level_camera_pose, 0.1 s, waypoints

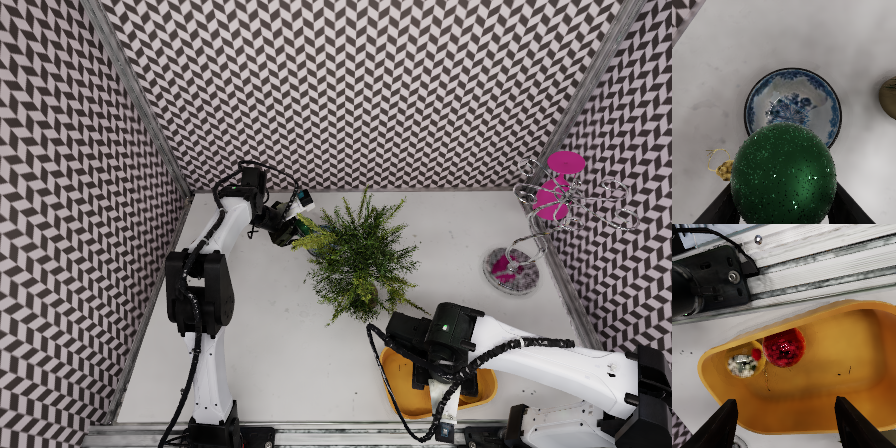R 196 754 188, 17 98 -4, -97 18 17, 69. L -119 757 578, 58 78 24, 40 -2 -92, 55. Camera 881, -2 78 62, 100 2 0
R549688297517598496403518517069 L470689394558578524540498408055

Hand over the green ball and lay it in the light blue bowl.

R549690297516599497403516518068 L472691395557580520535499406048
